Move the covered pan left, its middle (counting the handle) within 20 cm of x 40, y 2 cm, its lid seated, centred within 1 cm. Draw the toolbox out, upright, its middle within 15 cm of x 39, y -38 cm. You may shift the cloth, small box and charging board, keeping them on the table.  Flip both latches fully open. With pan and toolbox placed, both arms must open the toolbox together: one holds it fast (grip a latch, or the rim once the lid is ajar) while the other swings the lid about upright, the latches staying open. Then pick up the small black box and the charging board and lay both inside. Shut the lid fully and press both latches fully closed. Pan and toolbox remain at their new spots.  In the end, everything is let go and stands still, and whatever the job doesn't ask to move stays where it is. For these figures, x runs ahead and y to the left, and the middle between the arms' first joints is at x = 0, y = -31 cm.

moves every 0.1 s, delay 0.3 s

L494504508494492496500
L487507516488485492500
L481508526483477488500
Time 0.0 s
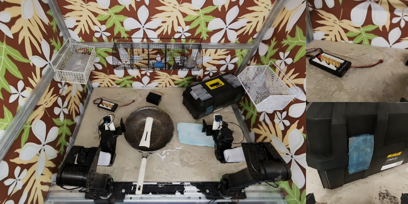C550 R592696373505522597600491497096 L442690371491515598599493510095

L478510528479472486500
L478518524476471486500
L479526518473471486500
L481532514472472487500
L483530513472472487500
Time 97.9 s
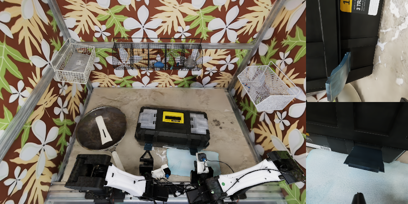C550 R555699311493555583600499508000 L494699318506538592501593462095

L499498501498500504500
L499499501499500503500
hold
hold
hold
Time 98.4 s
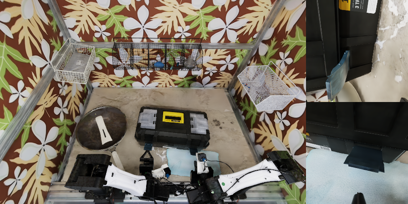C550 R555699311493555583600499509000 L494698318504540591499592460095

hold
R499501497 L501498499501500499460
R499502495500501500500 L501497498501500499460
R500505501 L502502503501500499460
R500508507 L502507508501500499460
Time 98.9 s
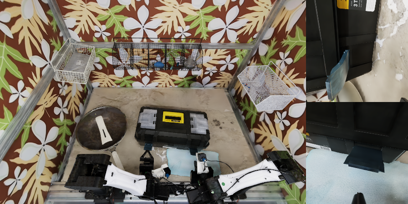C550 R555699311493555583600499509000 L494698318504540591498591460086

R500508512 L502509513501501499460
R498507514 L501509515501501499473
R494497514 L504500515501502499490
R493489515 L507491515502502499500
R492480515501498502500 L507484515502502499500
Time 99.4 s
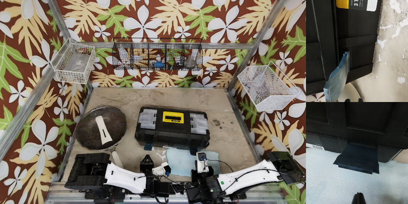C550 R558702312496556583600497506000 L494699320503541591498591459005

R494477515 L505481514
R494474517 L504479516
R493471520 L505477519
R493472522502498501500 L507479521
R492475523502497501500 L509481522502501499500
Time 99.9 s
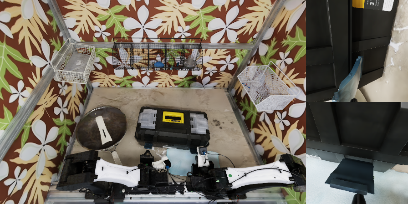C550 R559698318496557582600498506000 L494694327503541591497591459000

R490480522503497502500 L511485521502502498500
R489483521503497503500 L511488519502502497500
R488487517503497504500 L512492515503502496500
R487489515503497505500 L511495512503502495500
R487490511504498506500 L510497508502501495500
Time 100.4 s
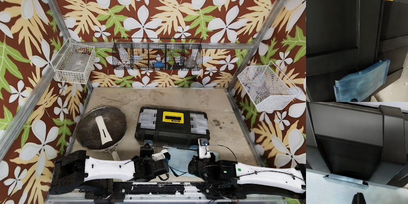C550 R561694325498558581600495506000 L494690334501542591494591458000

R487491508504498506500 L509499505502501494500
R488491506504499506500 L508499504502500494500
R490492506503500507500 L508499503502500493500
R491492505503501507500 L507499503502500493500
R491492505503501507500 L507499503502500493500
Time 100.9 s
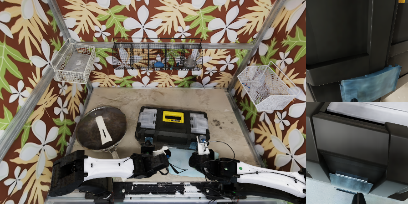C550 R560693328497558581599493509000 L495689337502541591492591459000

R492492505503501507500 L506499503501500494500
R493493504503501505500 L505499502501499495500
R496494503502501504500 L505499502501500496500
R498496503 L504499501501500497500
R499497502 L502499500
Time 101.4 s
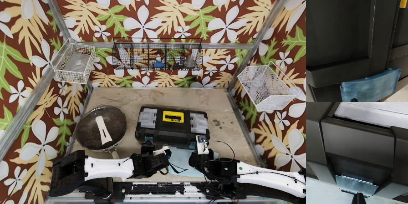C550 R558692329494557582600497509000 L496689337504540591495591460000

R500498501
R500498501
R501498501
R501498501
hold
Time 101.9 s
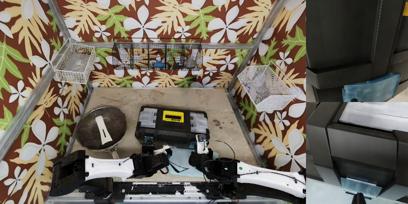C550 R557691329493556582600499509000 L497688338505539592498592461000

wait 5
R498492483501501500540 L496495483499500501540
R496486466501501500540 L493490466499499501540
R496473452500502499540 L490474453500499501540
R506470448499504497521 L485460449500497501521
R519480467499508496514 L478470468501495503514
R529491486500509495500 L473484487502493507500
R533500501501509494500 L472495500502493509500
R524502501501505493500 L481496502502496507500
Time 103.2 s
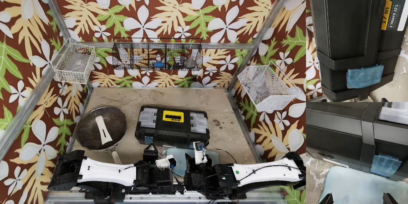C550 R548681314485555582599504516058 L501681322512541590501591458058

R517502500500502494500 L489494501502498505500
R514502499500501494500 L492493501502499504500
R512502499500500494500 L493493501502499504500
R509503499500500494500 L495495501502500504500
R506503499500499495500 L496497501501500503500
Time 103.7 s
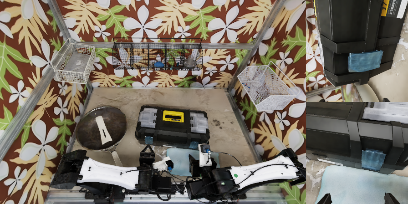C550 R553680313492555583600504507060 L496680320505542591501591458060

R503503499499499496500 L498499501
R501503499
R501503499
R500503499
R500503499
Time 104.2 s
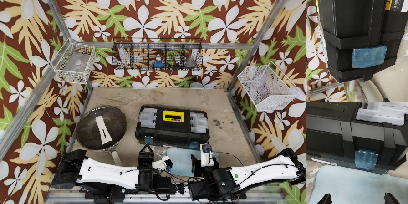C550 R555679313494555584600500506060 L494679321504540591498591460060

R500502499
R500502499
hold
hold
hold
hold
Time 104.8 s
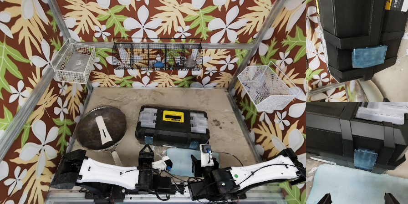C550 R555680313495555583600499507060 L494678321504540591498591460060

hold
hold
hold
hold
hold
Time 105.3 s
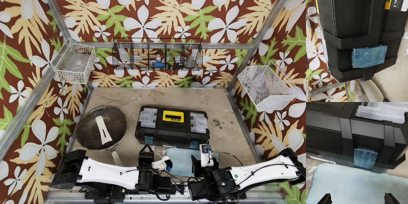C550 R556680313495556583600498507060 L494678321504540591497591460060

hold
hold
hold
hold
hold
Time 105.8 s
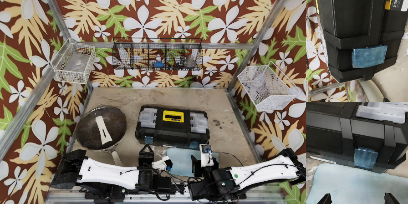C550 R555680312495556583600499507060 L494678321504540591497591460060

hold
hold
hold
hold
hold
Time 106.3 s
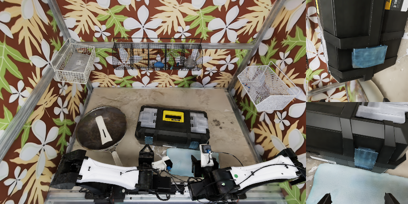C550 R555680312495556583600499507060 L494678321504540591497591460060

done
